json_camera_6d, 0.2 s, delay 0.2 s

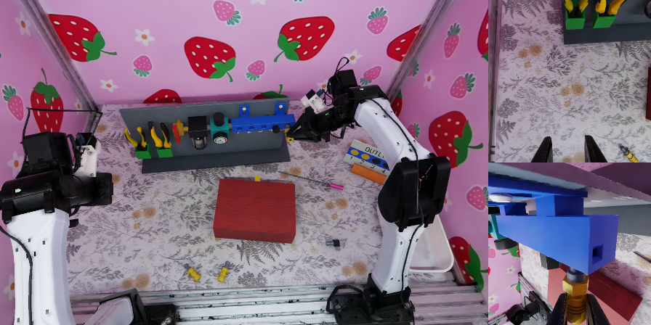R 141 -80 861, -72 26 65, 70 34 64, 18. L -324 60 687, -3 6 100, 100 -3 3, 27. Camera 874, 1 -55 -84
{"right": {"position": [0.141, -0.080, 0.861], "rotation": [0.048, -0.904, 0.424, 0.696, 0.335, 0.635], "gripper": 0.018}, "left": {"position": [-0.324, 0.060, 0.687], "rotation": [-0.029, -0.998, 0.060, 0.999, -0.027, 0.034], "gripper": 0.027}}

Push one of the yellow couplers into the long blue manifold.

{"right": {"position": [0.141, -0.086, 0.866], "rotation": [0.049, -0.905, 0.422, 0.694, 0.335, 0.637], "gripper": 0.000}, "left": {"position": [-0.324, 0.060, 0.687], "rotation": [-0.029, -0.998, 0.059, 0.999, -0.027, 0.034], "gripper": 0.027}}
